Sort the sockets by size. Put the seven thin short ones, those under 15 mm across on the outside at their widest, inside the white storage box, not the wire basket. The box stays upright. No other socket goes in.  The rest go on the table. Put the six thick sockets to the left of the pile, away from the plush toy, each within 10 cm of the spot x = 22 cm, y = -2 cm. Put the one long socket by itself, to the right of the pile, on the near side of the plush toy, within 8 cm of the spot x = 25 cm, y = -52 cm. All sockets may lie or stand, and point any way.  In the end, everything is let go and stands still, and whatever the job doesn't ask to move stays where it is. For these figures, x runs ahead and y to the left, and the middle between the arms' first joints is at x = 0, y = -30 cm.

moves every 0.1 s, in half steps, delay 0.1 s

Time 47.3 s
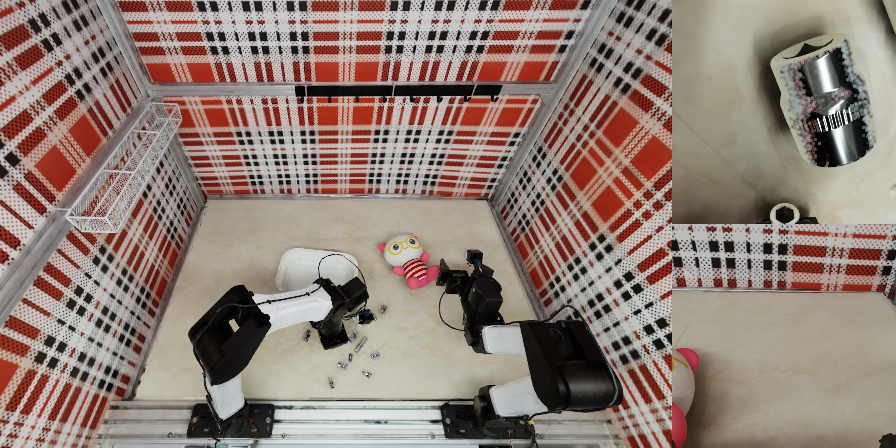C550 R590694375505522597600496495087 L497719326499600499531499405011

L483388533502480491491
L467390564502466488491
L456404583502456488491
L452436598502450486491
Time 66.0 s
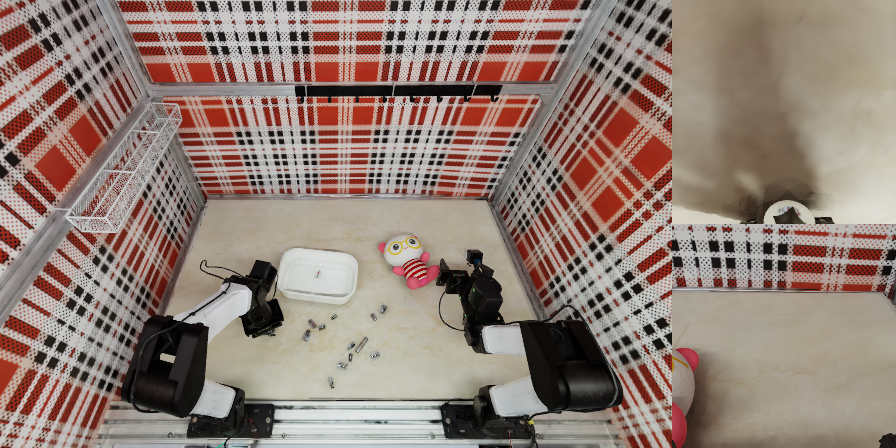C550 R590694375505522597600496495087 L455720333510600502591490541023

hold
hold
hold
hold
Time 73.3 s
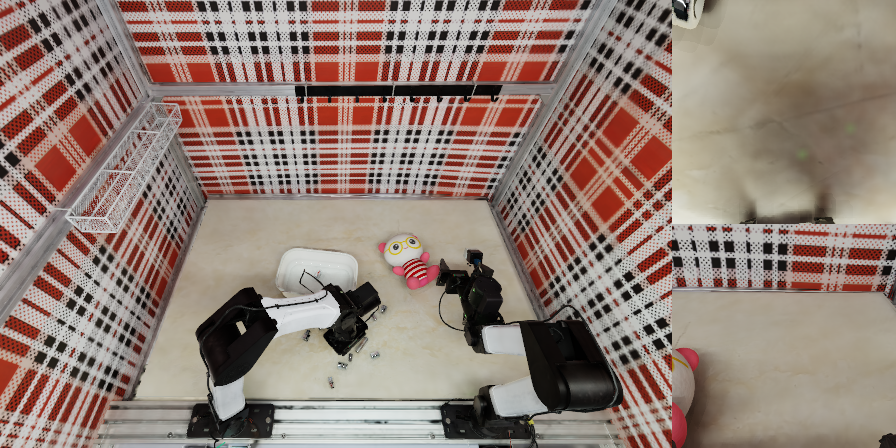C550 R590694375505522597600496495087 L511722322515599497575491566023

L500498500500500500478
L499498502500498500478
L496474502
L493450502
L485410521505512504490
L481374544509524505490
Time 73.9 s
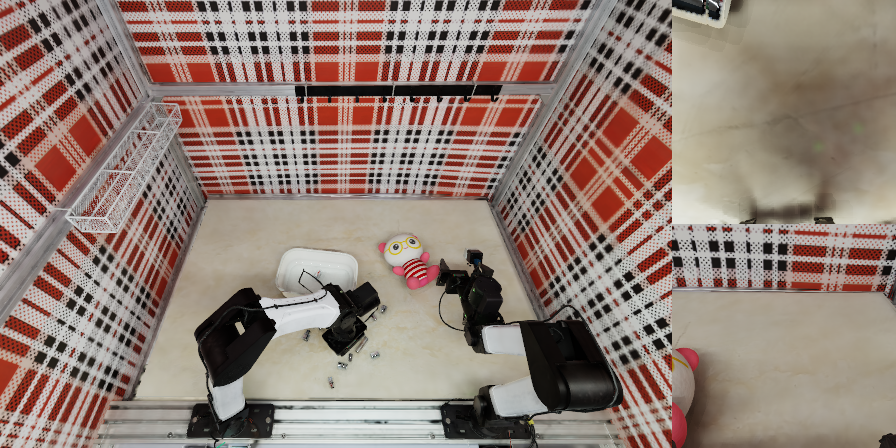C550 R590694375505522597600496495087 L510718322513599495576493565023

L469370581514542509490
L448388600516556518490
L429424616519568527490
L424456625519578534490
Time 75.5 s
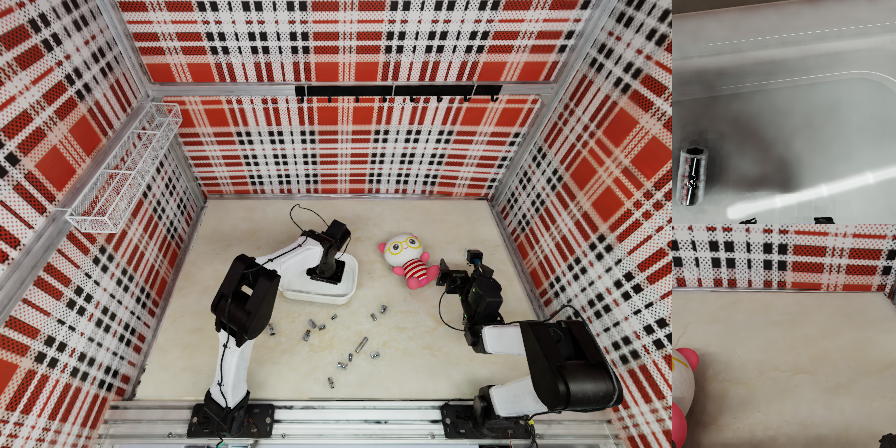C550 R590694375505522597600496495087 L495717372507598519597498474023

L496510517506500502490
L494510516
L494508513
L495508509
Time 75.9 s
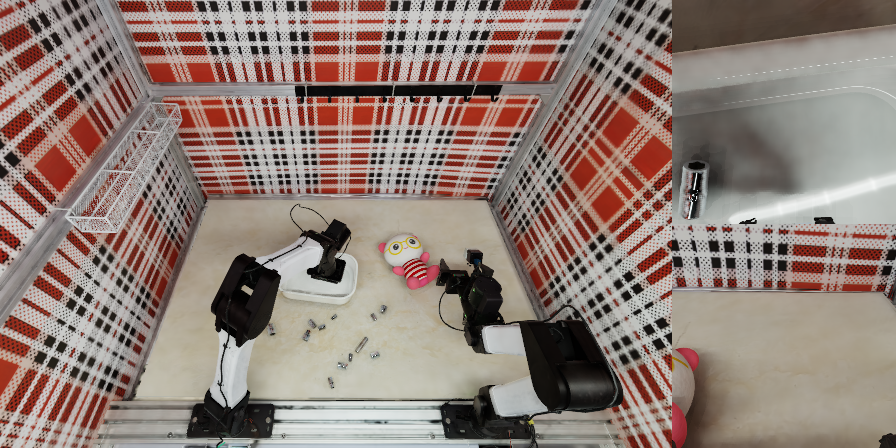C550 R590694375505522597600496495087 L495717374507597521596499474023

L496504505
hold
hold
hold
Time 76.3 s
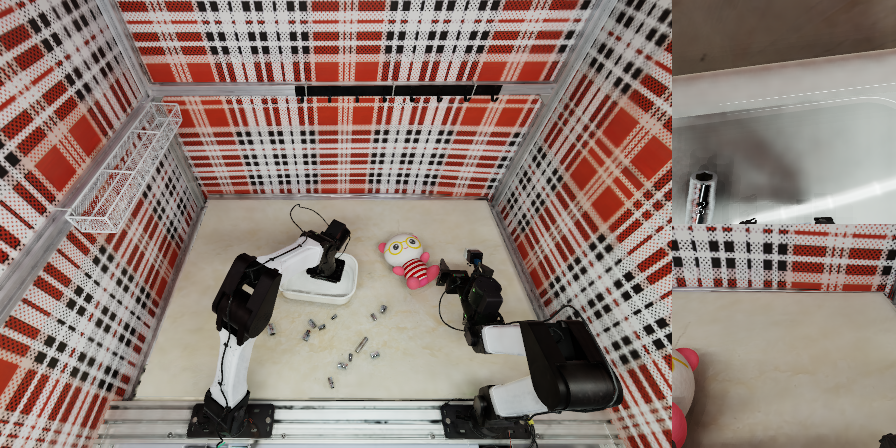C550 R590694375505522597600496495087 L494718374506597522597500474023

L500500500500500500515
L500500500500500500515
L500500500500500500513
hold
hold
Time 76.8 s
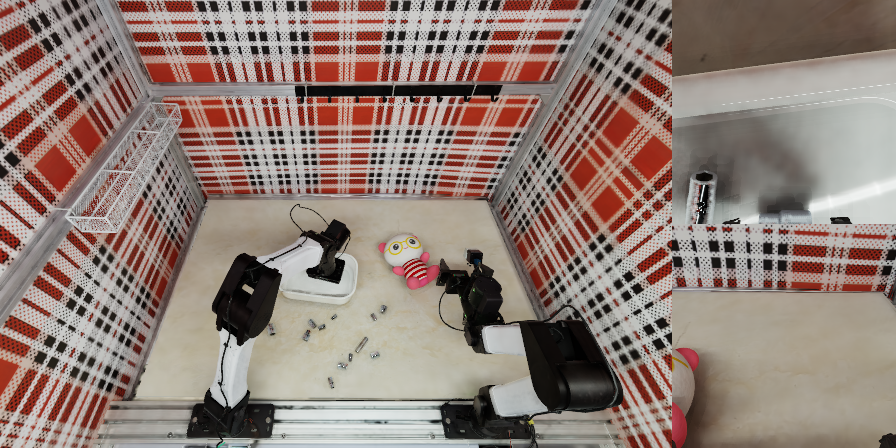C550 R590694375505522597600496495087 L494718374506597522597500474037

hold
L498474493
L497446487
L496402461494492501500
L499358442493484499500
L505352400490474499500
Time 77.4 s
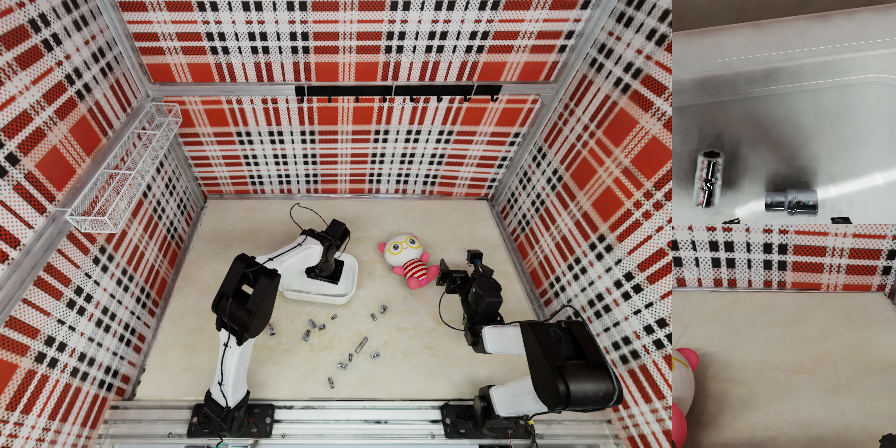C550 R590694375505522597600496495087 L492713371503598517597501476037

L507372360486468498500
L504428324475460502494
L499474308468454504494
L493508306463448503495
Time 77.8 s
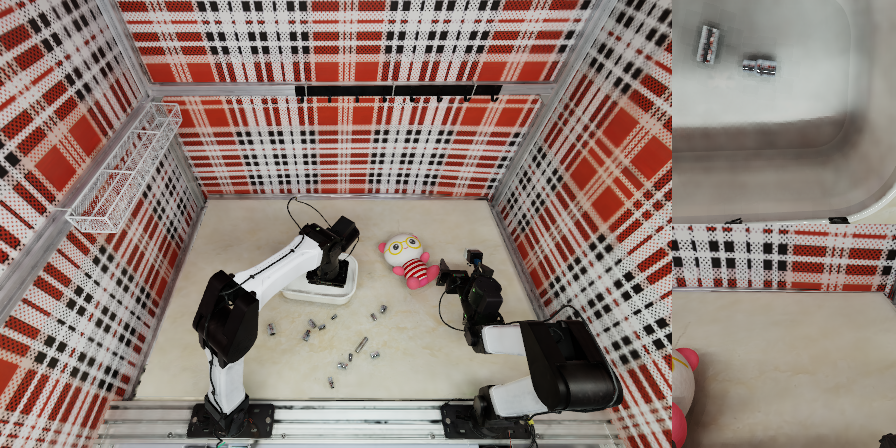C550 R590694375505522597600496495087 L496698351501599513599500489032

L496520312466446500500
L502524319470444496500
L510526326472446493500
L514528343478450489500
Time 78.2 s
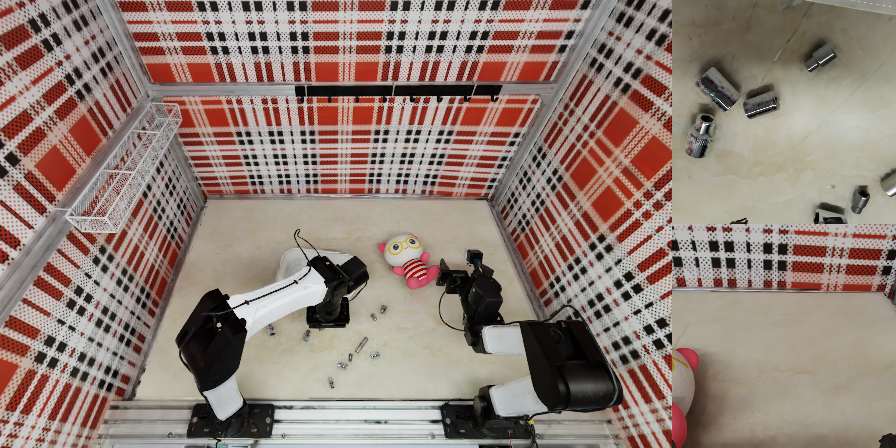C550 R590694375505522597600496495087 L495705321496600496600504509031

L517530358482454487500
L517522392486462488500
L518514419489470488500
L517500454493478489500
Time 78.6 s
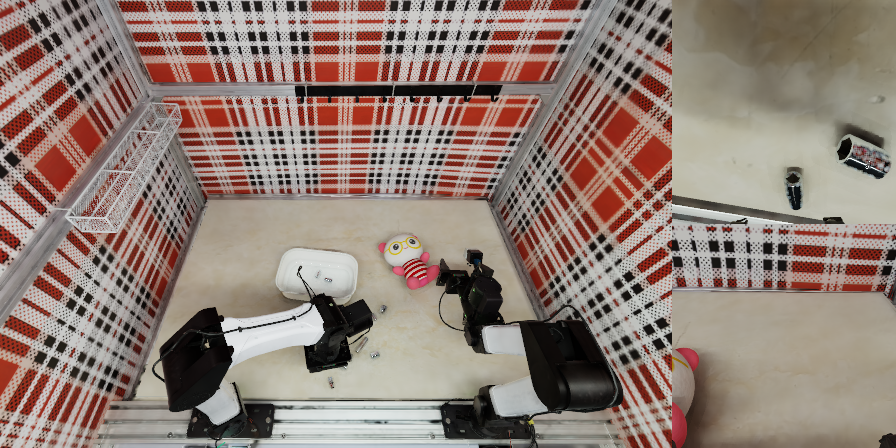C550 R590694375505522597600496495087 L496711302499599489597504523031

L511492475495484491500
L507486485496488492500
L502486486497492495500
L499488486497494497500
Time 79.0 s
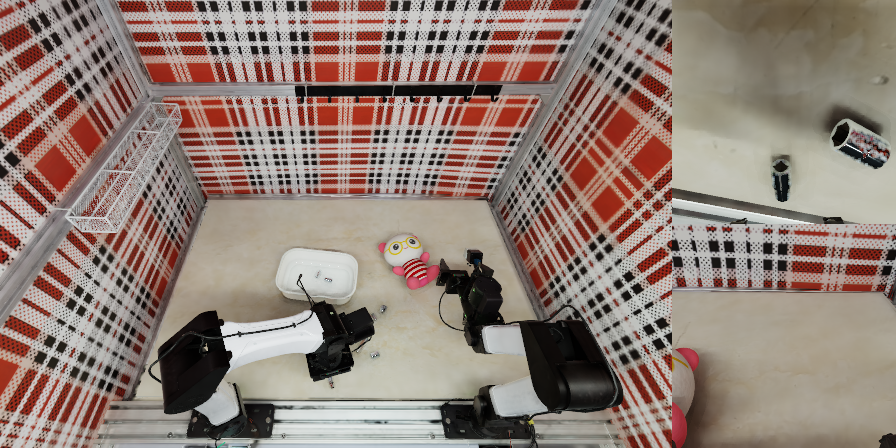C550 R590694375505522597600496495087 L498712301502599489596501528031

L497488485496496499500
L496488486
L495492488
L495496491
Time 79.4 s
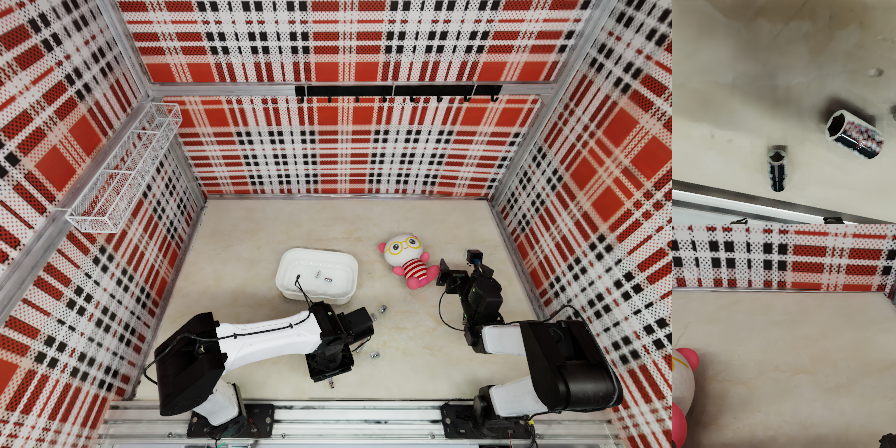C550 R590694375505522597600496495087 L498710300504599488595500530031

L495500496
L497500497
hold
hold
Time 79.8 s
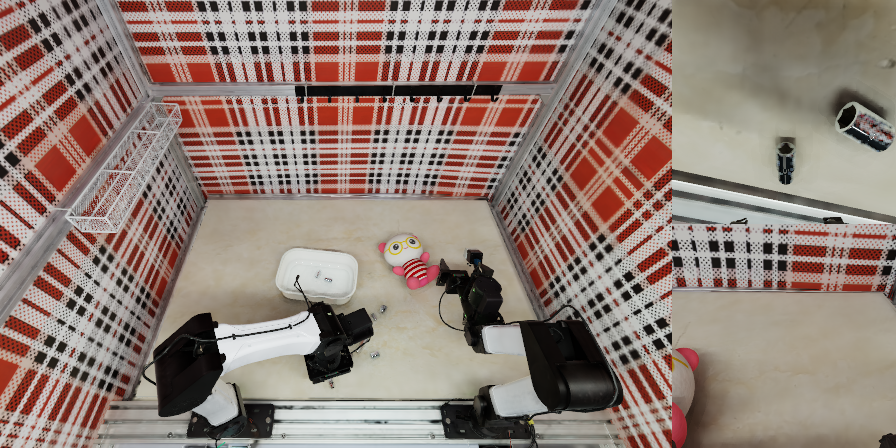C550 R590694375505522597600496495087 L497710300503599487595501530031

hold
hold
L503518500501500498495
L503534497501500498495
L503546497
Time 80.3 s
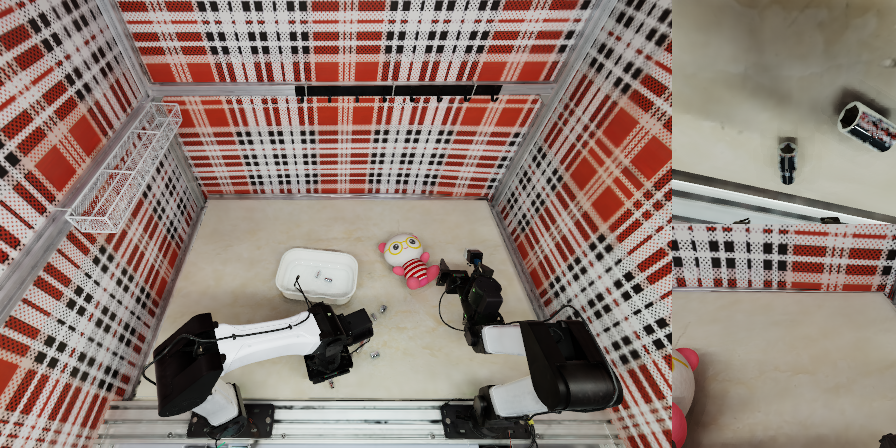C550 R590694375505522597600496495087 L496712299502599487595502530026

L507536501
L512532505
L513532503
L509534502
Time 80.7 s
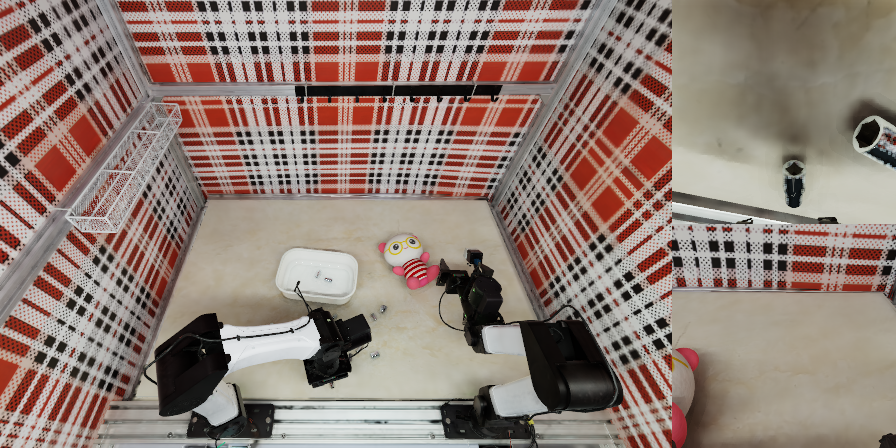C550 R590694375505522597600496495087 L497716298503599488595500530026

L507534501
L507530501
L506524502
L506524502
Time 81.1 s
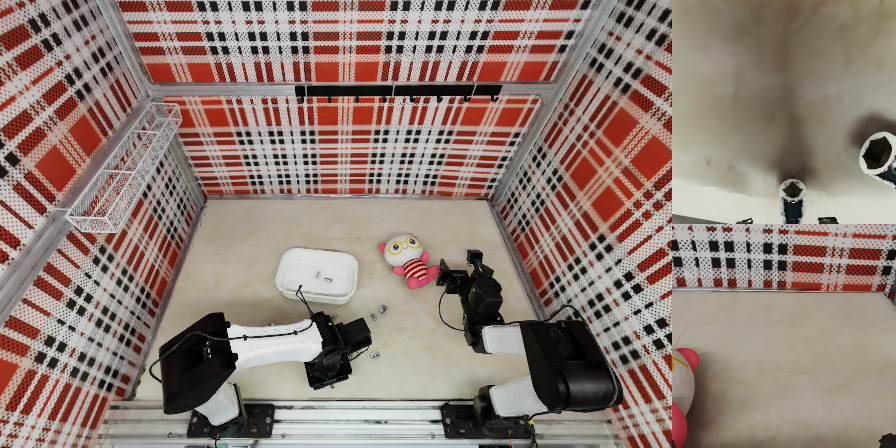C550 R590694375505522597600496495087 L497719298503599488595500530026

L506526502
L504524501
L502520501
L502516501
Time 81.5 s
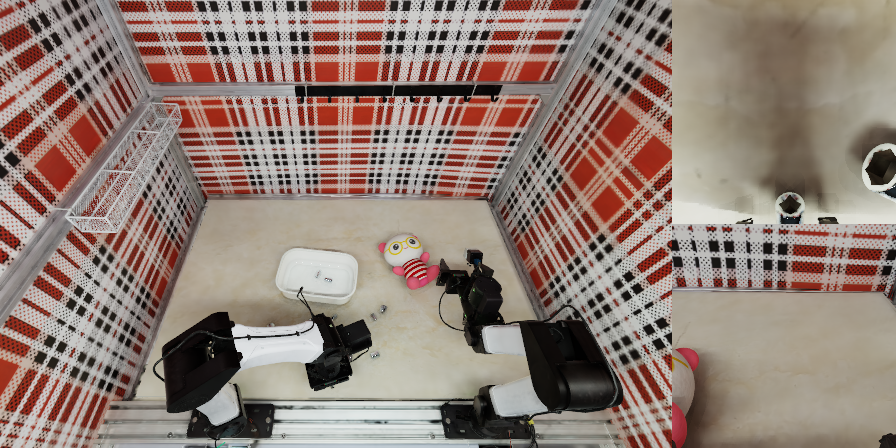C550 R590694375505522597600496495087 L497720298504599488595500530026

L502514501
L502514501
L502512501
L500510500
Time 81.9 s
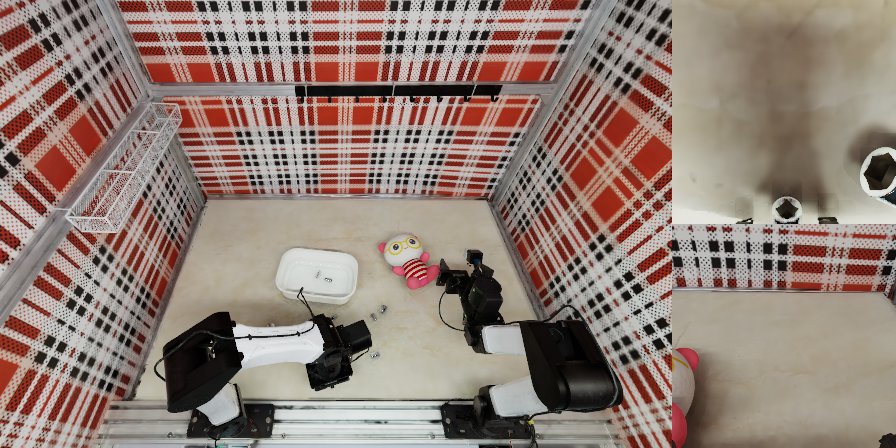C550 R590694375505522597600496495087 L498721298504599488595500530026

L500506500
hold
hold
hold
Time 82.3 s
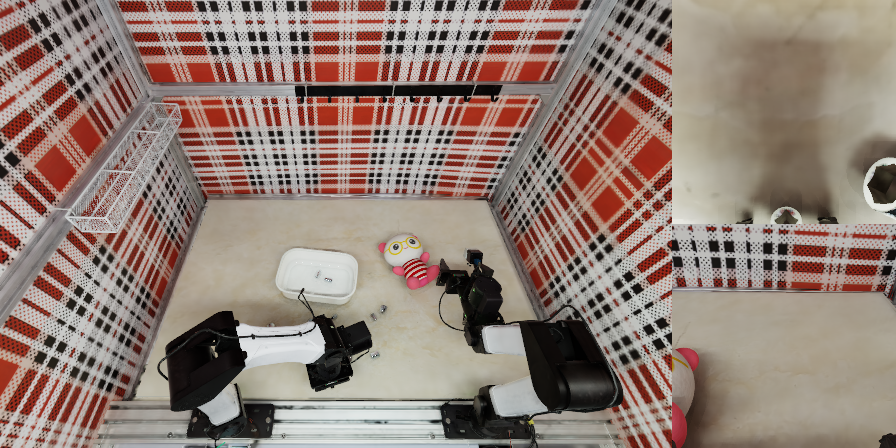C550 R590694375505522597600496495087 L498722298504599488595500530026

hold
L499500502500500500474
L499500502500500500474
L500500500500500500491
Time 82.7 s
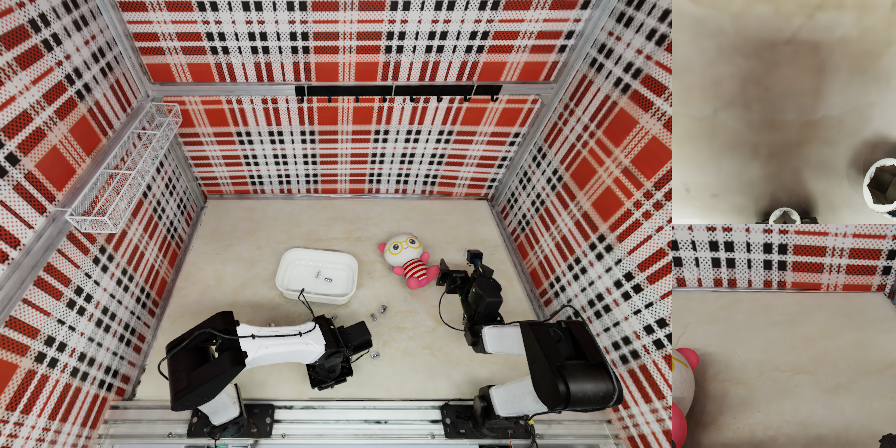C550 R590694375505522597600496495087 L498722298504599488595500530011

L500500500500500500491
L500500500500500500491
L497476503
L496454507
L491434532502500501491
L491416558506500499491
L480406595513500500491
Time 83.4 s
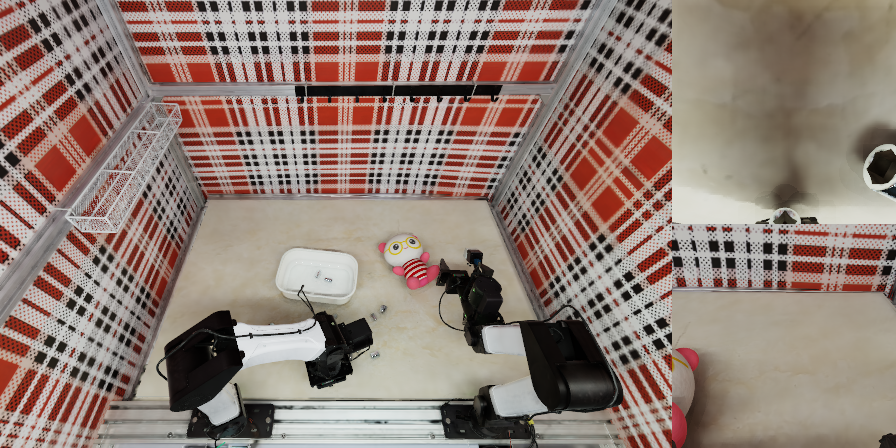C550 R590694375505522597600496495087 L498716301503599487595501532011

L466406615517502504491
L455410632522504508491
L450416638524506512491
L447432641526506516491
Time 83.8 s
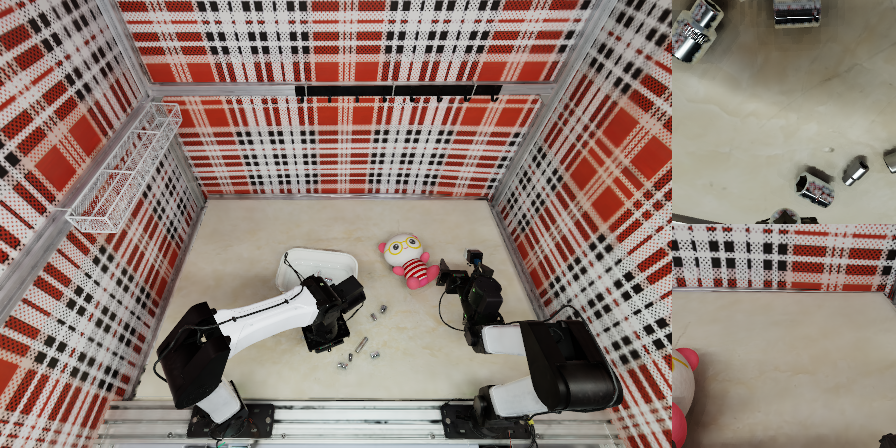C550 R590694375505522597600496495087 L495703322505600497593497537011

L446442643526506519491
L446454645527506520491
L447460651530506520491
L447478657530506520491
